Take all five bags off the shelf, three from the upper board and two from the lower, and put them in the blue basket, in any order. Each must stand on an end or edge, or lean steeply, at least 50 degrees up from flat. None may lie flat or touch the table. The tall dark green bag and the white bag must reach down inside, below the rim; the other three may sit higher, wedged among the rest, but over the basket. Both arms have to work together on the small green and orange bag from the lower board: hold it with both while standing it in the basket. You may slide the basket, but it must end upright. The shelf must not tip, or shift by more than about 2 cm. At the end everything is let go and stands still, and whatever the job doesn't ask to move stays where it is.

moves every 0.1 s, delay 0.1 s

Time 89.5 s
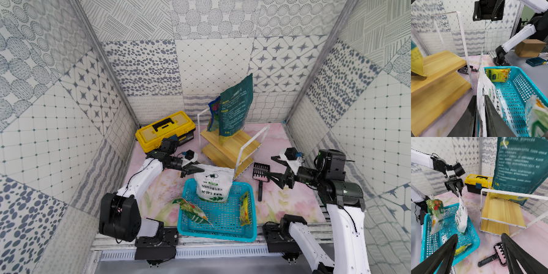C550 R554637328423538552555498583073 L491663337597524492491503400016

L501514506500499501532
L501514506500499502532
L500516506500499503525
L499522507500497507500
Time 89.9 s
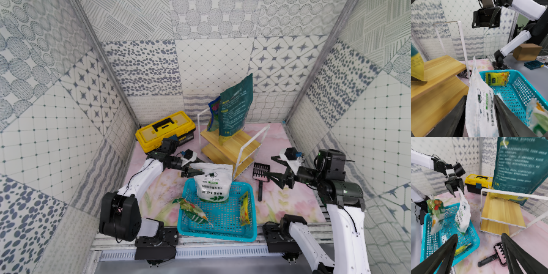C550 R554637328423538552555498583073 L491660337598518490489504401047

L499524507500497508500
L498523506499497508500
L498520505499497508500
L498516504500497508500
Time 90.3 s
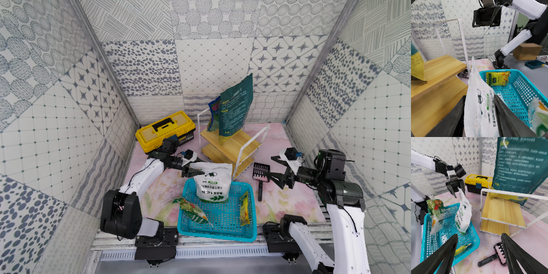C550 R554637328423538552555498583073 L491663338598519490490504401047

L497508503501497506500
L497501501500498505500
L495488499500499503500
L494477498499499503500
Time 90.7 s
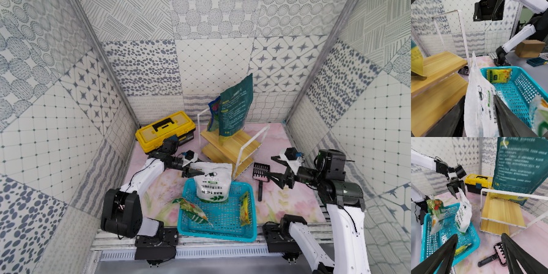C550 R554637328423538552555498583073 L491664338597523492491504401047

L492462497
L491452496
L492451500501495501500
L495453502501492501500
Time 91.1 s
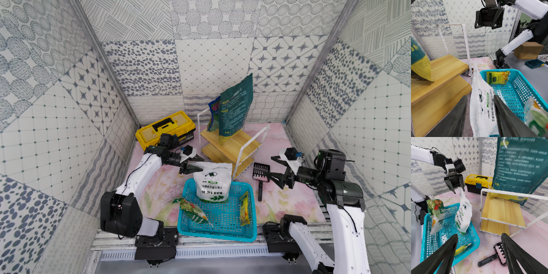C550 R554637328423538552555498583073 L489653339597524493492504400047

L499455508500488501500
L503453517501485501500
L507448526502482500506
L510445531503479499506
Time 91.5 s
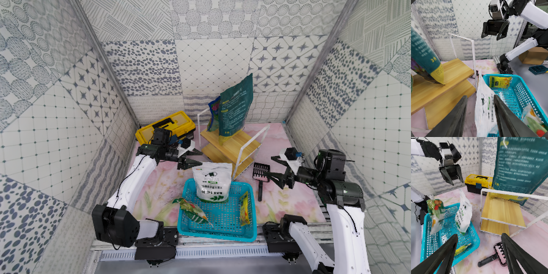C550 R554637328423538552555498583073 L489642342596526504504503400050

L514440534504476497510
L516435537505473496507
L516432539506471494510
L515431541507470492506
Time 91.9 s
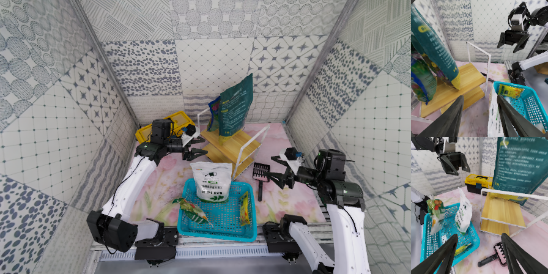C550 R554637328423538552555498583073 L494628351594526524523504403062

L514436542506469491508
L513440544505468490505
L512442543505468489500
L510441542505468488500
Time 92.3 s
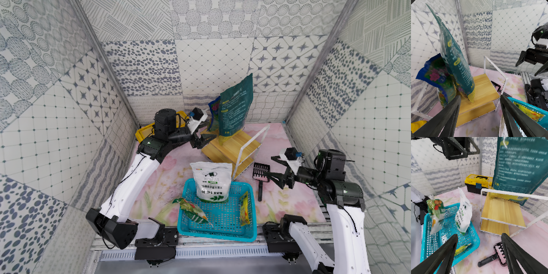C550 R554637328423538552555498583073 L501614361586521547547506412069

L508439541506468487500
L506439539507468487500
L500452529506475489500
L493466519505482491500
